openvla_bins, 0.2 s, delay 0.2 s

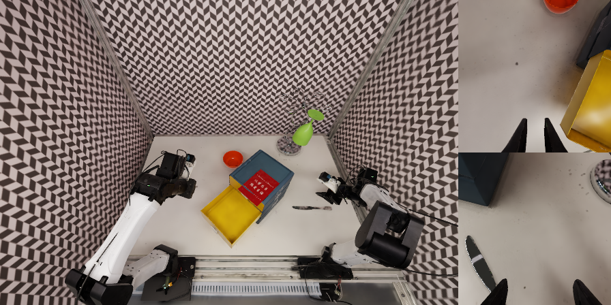R 425 165 865, -45 4 89, 56 -77 31, 58. L -154 129 735, 19 16 97, 94 25 -23, 16. Camera 889, -2 -63 -78

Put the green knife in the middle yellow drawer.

131 136 127 114 124 105 132 128 128 128 128 128 128 41
